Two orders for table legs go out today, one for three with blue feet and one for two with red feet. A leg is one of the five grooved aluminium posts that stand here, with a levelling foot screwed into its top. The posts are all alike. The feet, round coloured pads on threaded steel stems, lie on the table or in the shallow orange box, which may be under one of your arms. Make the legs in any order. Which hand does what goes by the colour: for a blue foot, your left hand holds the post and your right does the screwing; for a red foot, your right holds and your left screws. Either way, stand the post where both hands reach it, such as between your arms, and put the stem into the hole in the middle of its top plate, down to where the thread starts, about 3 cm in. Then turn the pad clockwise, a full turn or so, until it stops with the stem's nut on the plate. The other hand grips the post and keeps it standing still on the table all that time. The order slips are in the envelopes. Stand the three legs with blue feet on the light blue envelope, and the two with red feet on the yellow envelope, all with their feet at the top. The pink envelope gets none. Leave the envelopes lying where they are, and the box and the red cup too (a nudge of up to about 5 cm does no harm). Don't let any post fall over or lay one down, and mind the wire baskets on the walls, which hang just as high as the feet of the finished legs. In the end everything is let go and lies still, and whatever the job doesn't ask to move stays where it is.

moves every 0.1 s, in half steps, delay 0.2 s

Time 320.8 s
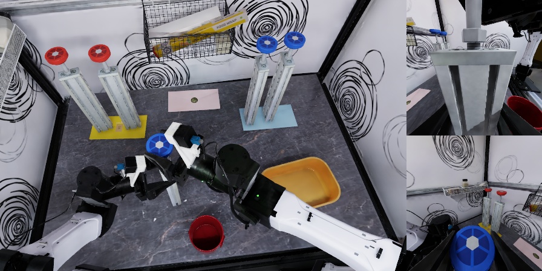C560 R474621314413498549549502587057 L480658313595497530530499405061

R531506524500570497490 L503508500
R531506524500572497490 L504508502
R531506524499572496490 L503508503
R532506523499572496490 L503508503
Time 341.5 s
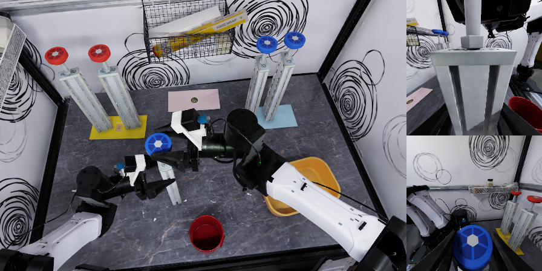C560 R474621313400498506506500600058 L479658314595497532532499405061

R512502521500566500490 L506506495
R515502518500566500490 L508506494
R516502516499562498490 L508506494
R517502511499556498490 L508506494
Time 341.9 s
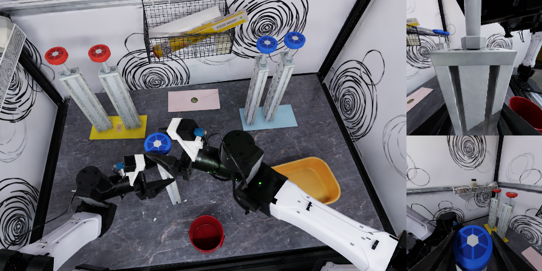C560 R474621314406498534534501594058 L479658315595497532532499405061

R519502510499550498490 L508506494
R519502507500546500490 L508506494500506503490
R519502507500544500490 L508506494500506503490
R519502507500542500490 L508506494
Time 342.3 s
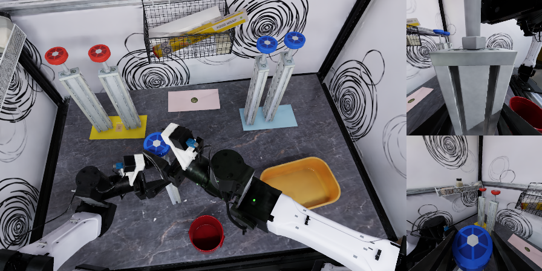C560 R474621315417499556556501583058 L479658315595497532532499405061

R521502509500542500490 L509506495
R519502510499544498490 L509506495
R500500500500500500490 L507506496
R500500500500500500490 L507506499
